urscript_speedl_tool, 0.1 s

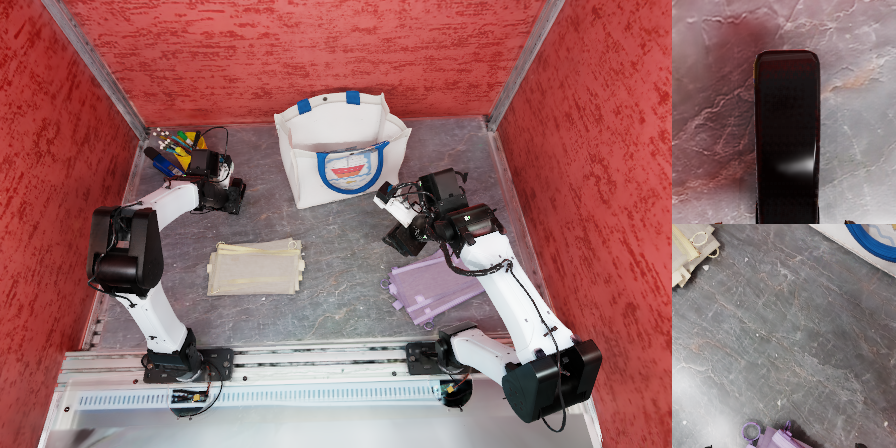R 127 728 366, -44 83 35, 63 1 78, 60. L -309 884 540, 6 91 42, 99 0 -14, 53. Camera 934, -1 88 47, 100 1 0

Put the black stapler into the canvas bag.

speedl(in_tool([0.000, 0.000, 0.000, 0.00, 0.00, 0.00]), a=5) # right
rq_move(95) # right
speedl(in_tool([-0.008, 0.001, 0.017, 0.01, -0.03, 0.01]), a=5) # left
rq_move(221) # left
